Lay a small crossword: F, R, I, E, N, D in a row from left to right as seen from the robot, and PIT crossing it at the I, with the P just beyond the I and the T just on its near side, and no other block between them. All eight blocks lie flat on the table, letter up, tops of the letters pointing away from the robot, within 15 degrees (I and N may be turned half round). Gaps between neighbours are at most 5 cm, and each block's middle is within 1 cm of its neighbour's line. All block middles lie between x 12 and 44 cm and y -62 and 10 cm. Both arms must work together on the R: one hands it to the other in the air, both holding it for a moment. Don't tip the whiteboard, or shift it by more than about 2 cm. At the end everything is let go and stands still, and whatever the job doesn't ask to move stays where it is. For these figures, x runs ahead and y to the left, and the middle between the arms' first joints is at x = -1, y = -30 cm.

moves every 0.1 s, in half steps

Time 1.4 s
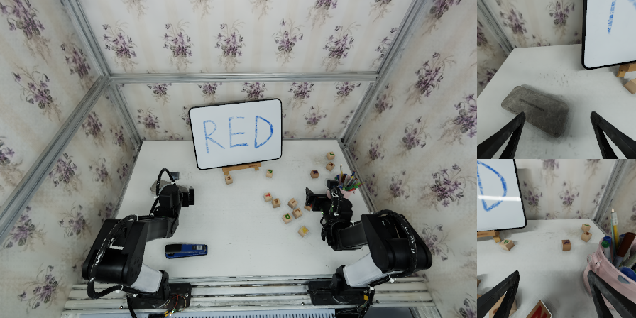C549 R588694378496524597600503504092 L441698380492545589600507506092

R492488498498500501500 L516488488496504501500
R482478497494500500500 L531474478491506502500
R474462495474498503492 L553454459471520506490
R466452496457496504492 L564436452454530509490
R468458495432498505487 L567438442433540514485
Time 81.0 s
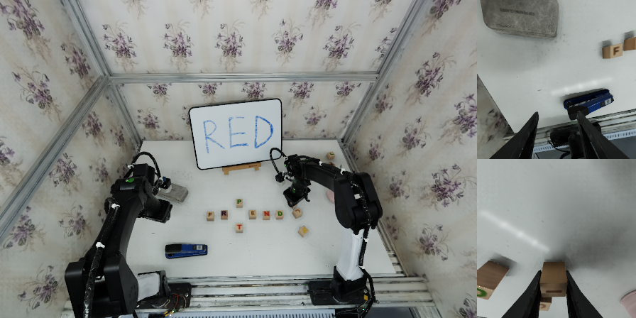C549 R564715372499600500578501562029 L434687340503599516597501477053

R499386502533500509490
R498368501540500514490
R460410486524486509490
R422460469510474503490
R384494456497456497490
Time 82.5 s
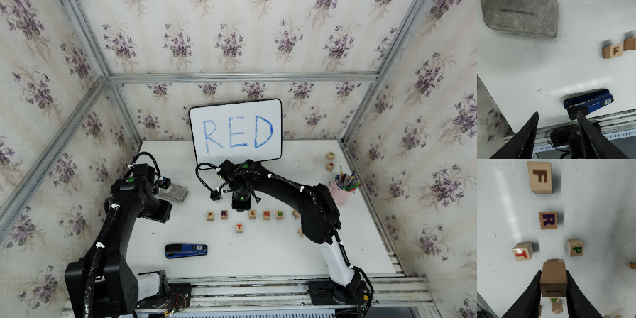C549 R505699358493600507503493600029 L434687340503599516597501477053

R485576494488486490490
R491566502490492493490
R491554502493494496490
R494536500494496498490
R494526500
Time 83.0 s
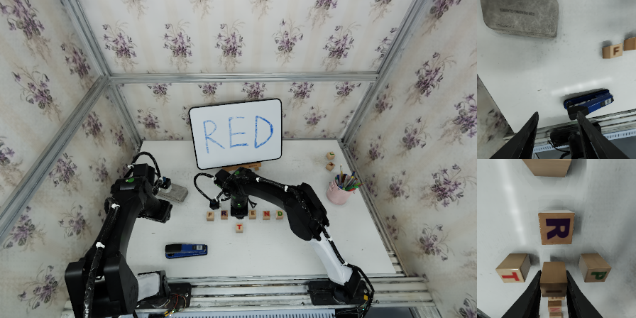C549 R505713356502600499498501600029 L434687340503599516597501477053

R494516500
R493510502
R494508498
R496508499
R497508497
R497508497
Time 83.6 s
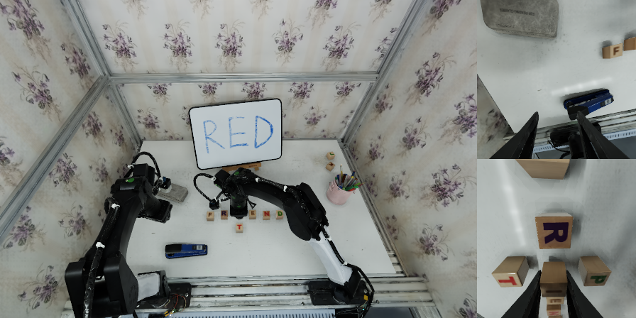C549 R504714357501600500498500600030 L434687340503599516597501477053

R497508497
R499508496
R501508496
R503506497
R503504497
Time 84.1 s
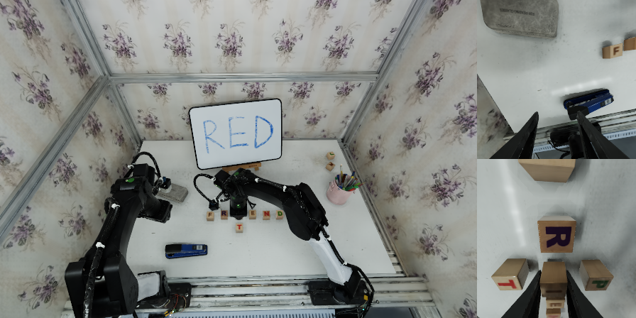C549 R504714356500600499497501600030 L434687340503599516597501477053

hold
hold
hold
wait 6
R499502502499500498506
R499506504
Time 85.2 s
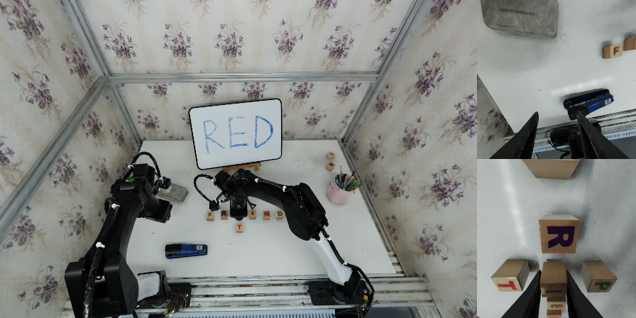C549 R504715356501600498497502600030 L434687340503599516597501477053

R499504504499500498516
R499500504498500499516
R497494503500500500511
R497492503
R497492503
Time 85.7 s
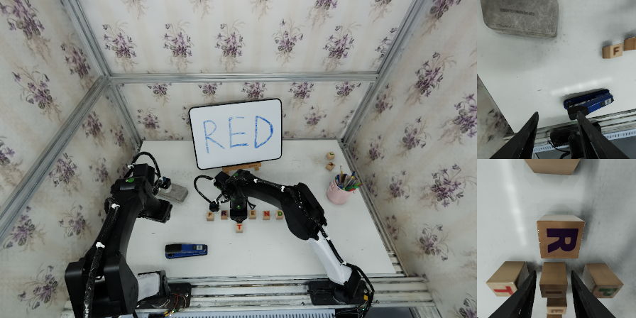C549 R504717356501600498497503600045 L434687340503599516597501477053

R499492504
R499454504506500508500
R499418502511500514500
R502390499512530516500
R503366497511560518500
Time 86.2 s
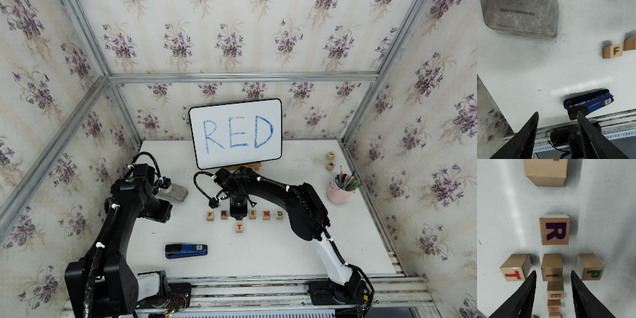C549 R504711357499600500498500600045 L434687340503599516597501477053

R512374489508602521505
R516390482507632521505
R527410472508652521505
R535424464511664520500
R539432459516662517500
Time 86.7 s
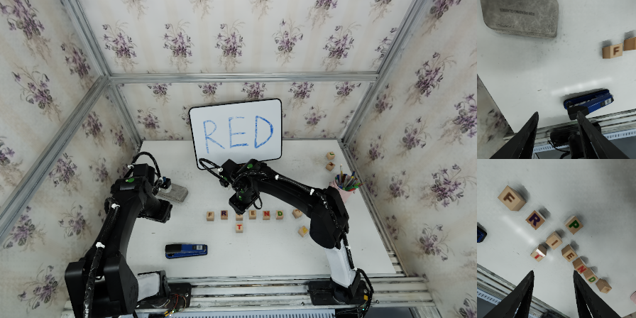C549 R508692352492599510572499569051 L434687340503599516597501477053

R536432463520658516500
R532438470521630512500
R535446479521604508500
R530464490515568504500
R524474497514542502500
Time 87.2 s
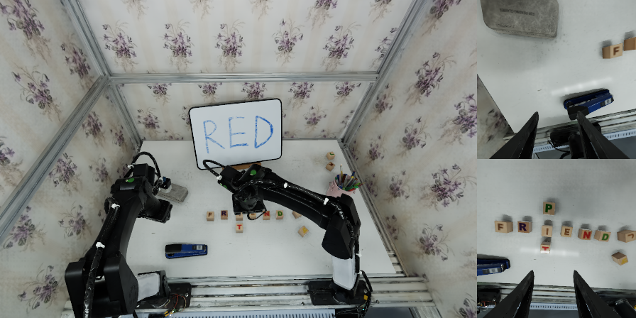C549 R511684346498598519599499513051 L434687340503599516597501477053

R516480501512522501500
R514480502512512501500
R512480501512508501500
R510478501512504501500
R506478502510502501500
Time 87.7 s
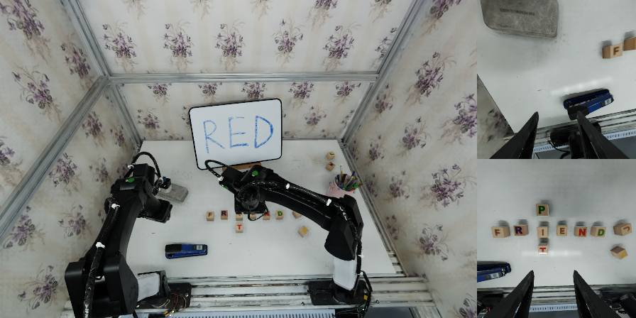C549 R513684346500598521600499503051 L434687340503599516597501477053

R501486502508500502500
R499498504
hold
hold
hold
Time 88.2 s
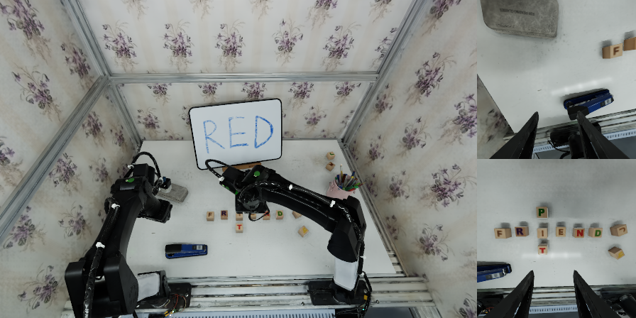C549 R514682346500597525600499503051 L434687340503599516597501477053

hold
hold
hold
hold
hold
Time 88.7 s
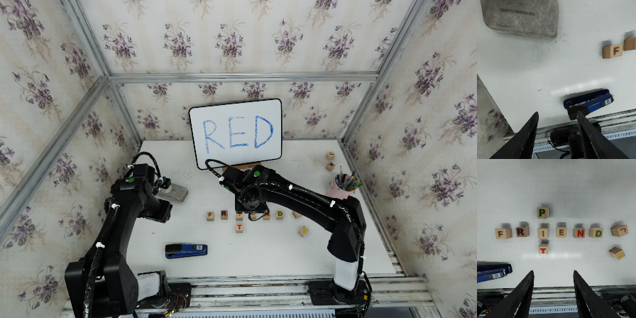C549 R514682347500597525600499503051 L434687340503599516597501477053

hold
hold
hold
hold
hold
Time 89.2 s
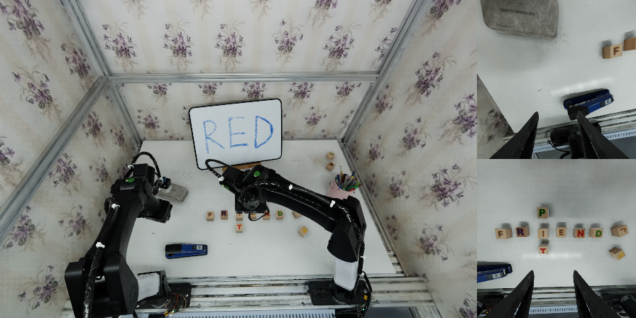C549 R514682347500597525600499503051 L434687340503599516597501477053

hold
hold
hold
hold
hold
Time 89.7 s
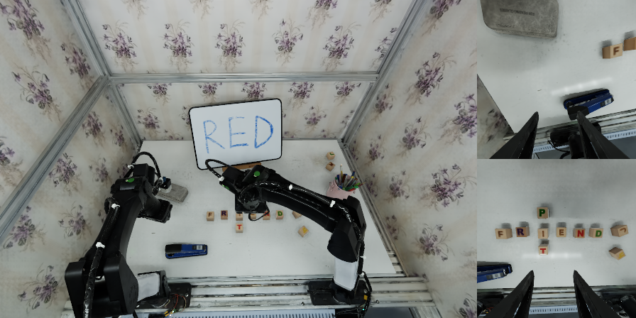C549 R514682347500597525600499503051 L434687340503599516597501477053

done
